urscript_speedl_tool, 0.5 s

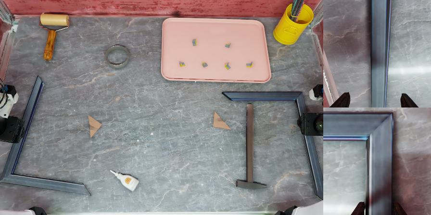R 469 819 308, 0 91 42, 100 0 0, 30. L -423 764 255, -7 98 16, 99 9 -13, 59. Camera 836, 1 92 40, 100 -1 0

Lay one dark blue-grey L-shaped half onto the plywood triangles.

speedl(in_tool([0.039, -0.004, -0.094, 0.00, -0.03, 0.00]), a=5) # right
rq_move(203) # right
speedl(in_tool([0.000, 0.000, 0.001, 0.00, 0.00, 0.00]), a=5) # left
rq_move(84) # left
